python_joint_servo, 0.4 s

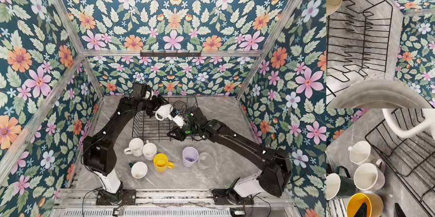R joints 42 85 71 -29 -25 6, 262 22 225, 20 75 -63, 78 -51 -37, 31. L joints -18 99 93 -39 36 -52, 406 64 266, 35 -73 -58, 12 -58 80, 84. Camera -122 65 899, 63 -1 -77, 0 -100 0
right.servo_j([0.732, 1.481, 1.237, -0.513, -0.439, 0.098])
right.gripper.move(0.031)
left.servo_j([-0.313, 1.734, 1.626, -0.673, 0.629, -0.910])
left.gripper.move(0.084)

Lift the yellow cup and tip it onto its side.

right.servo_j([1.002, 1.967, 1.839, -1.296, -0.092, -0.019])
right.gripper.move(0.030)
left.servo_j([-0.250, 2.076, 2.041, -0.925, 0.290, -0.191])
left.gripper.move(0.043)
